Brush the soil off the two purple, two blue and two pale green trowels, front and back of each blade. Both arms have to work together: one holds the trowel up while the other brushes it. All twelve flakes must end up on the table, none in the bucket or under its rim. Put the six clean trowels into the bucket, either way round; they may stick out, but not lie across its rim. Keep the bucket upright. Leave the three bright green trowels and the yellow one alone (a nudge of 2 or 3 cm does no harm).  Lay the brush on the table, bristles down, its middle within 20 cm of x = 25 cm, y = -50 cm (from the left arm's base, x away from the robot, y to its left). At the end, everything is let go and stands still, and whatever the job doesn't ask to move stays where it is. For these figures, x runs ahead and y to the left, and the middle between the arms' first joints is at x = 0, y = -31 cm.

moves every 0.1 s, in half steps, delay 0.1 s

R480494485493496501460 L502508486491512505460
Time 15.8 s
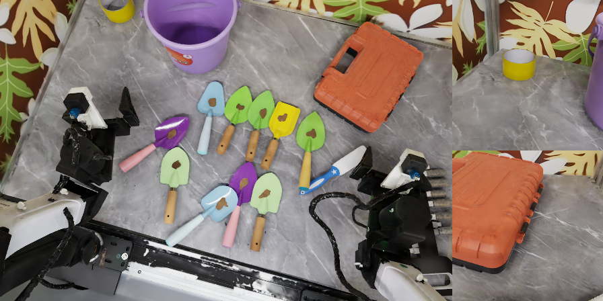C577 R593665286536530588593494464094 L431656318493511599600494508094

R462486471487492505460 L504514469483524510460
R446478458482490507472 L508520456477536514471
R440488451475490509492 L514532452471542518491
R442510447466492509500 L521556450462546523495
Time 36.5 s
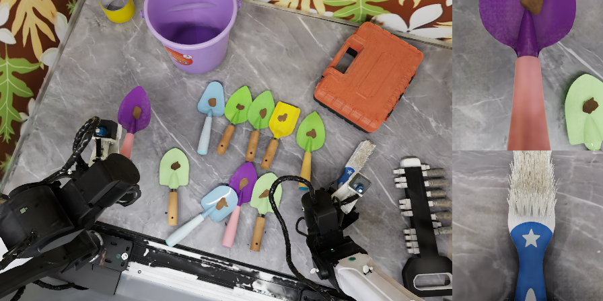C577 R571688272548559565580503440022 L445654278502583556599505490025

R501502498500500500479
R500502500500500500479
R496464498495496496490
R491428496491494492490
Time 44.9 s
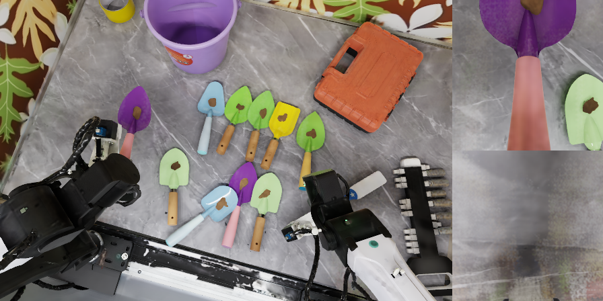C577 R562685256530593521455495589022 L445654278502583556599505490025

R495510481493494501531
R493508480490494502531
R491506479490494504525
R490504483490494504500
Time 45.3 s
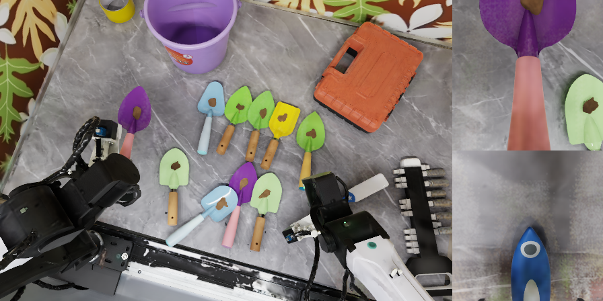C577 R563686256532593521455495589051 L445654278502583556599505490025

R491504481490494504500
R491504481490494502500
R492502483492494503500
R495474485493496501500
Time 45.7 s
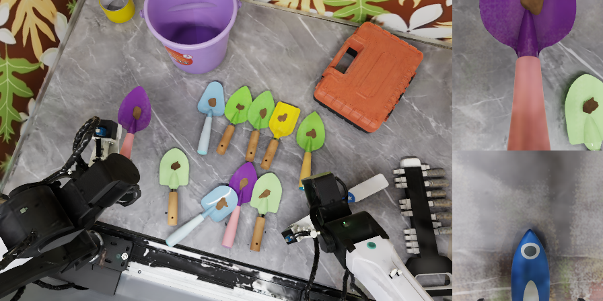C577 R562686255530593520454495589051 L445654278502583556599505490025

R500444489
R500410496
R499390502
R502422494511542509500
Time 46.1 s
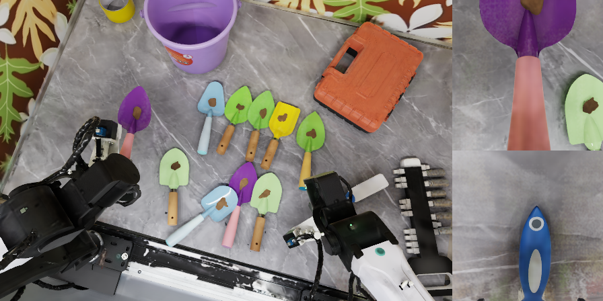C577 R562678255529594519453496588051 L445654278502583556599505490025

R504460484521584517500
R505490483530618526500
R504494491540638530500
R501492498548648531500
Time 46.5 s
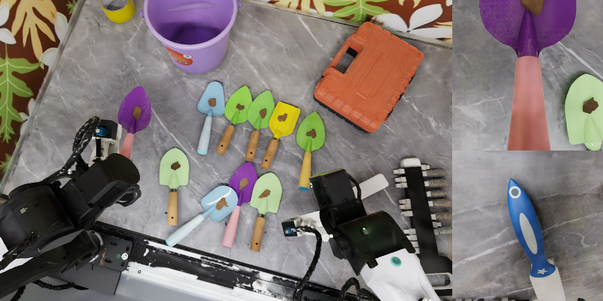C577 R562672254529594518487485598051 L445654278502583556599505490025

R501492503551654533500
R500492504553656533500
R500492506554656532500
R499492508556658532500
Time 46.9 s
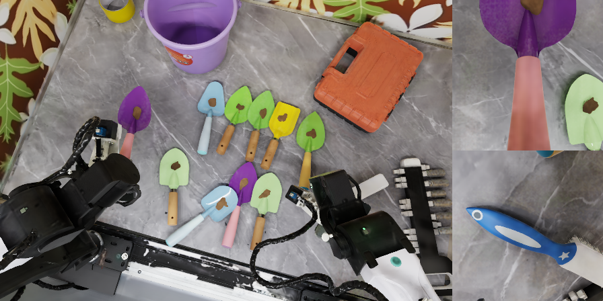C577 R562672254530594518554468578051 L445654278502583556599505490025

R499492508556658532500
R499492508556658532500
R499492508556658532500
R498492510556658532500
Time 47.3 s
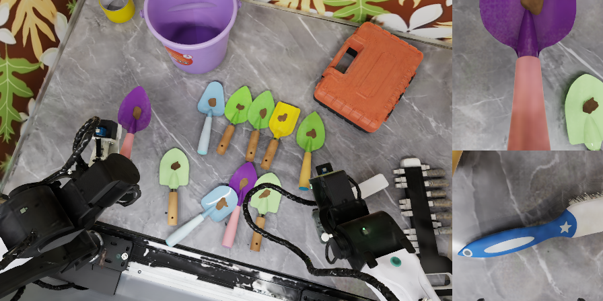C577 R563672253531593518594467512051 L445654278502583556599505490025

R500492511558658533500
R500492511558658533500
R500492511556658532500
R496494509553616514495
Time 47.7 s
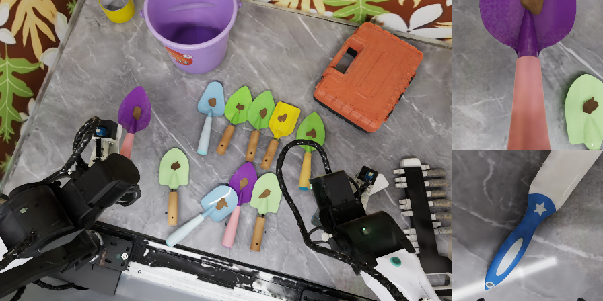C577 R563672253531593517578485440051 L445654278502583556599505490025

R492498508549574492495
R493502506541540474500
R503502508538528466500
R513498514534522471500
